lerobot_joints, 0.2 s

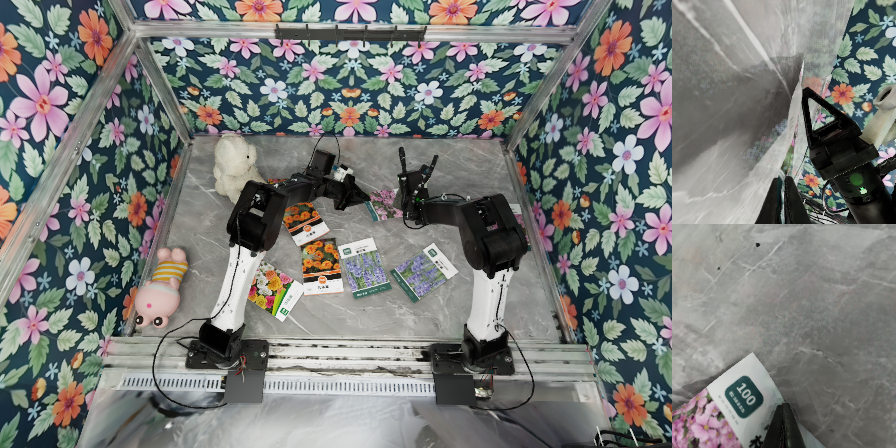R joints 20 118 65 3 18 36, 477 -189 19, 66 -8 -74, -32 -93 -18, 0. L joints -25 140 98 -5 54 -59, 455 -52 49, 2 -90 -43, 18 -42 89, 4. Camera -150 37 948, 50 0 -87, 2 -100 0
{"right_j1.pos": 20.1, "right_j2.pos": 118.5, "right_j3.pos": 65.4, "right_j4.pos": 2.6, "right_j5.pos": 17.9, "right_j6.pos": 36.0, "right_grip.pos": 0, "left_j1.pos": -24.8, "left_j2.pos": 140.4, "left_j3.pos": 98.1, "left_j4.pos": -4.6, "left_j5.pos": 54.3, "left_j6.pos": -58.7, "left_grip.pos": 4}

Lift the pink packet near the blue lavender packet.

{"right_j1.pos": 18.9, "right_j2.pos": 112.3, "right_j3.pos": 68.7, "right_j4.pos": -9.0, "right_j5.pos": 16.1, "right_j6.pos": 35.0, "right_grip.pos": 0, "left_j1.pos": -25.2, "left_j2.pos": 137.1, "left_j3.pos": 101.2, "left_j4.pos": -10.5, "left_j5.pos": 52.4, "left_j6.pos": -60.8, "left_grip.pos": 0}
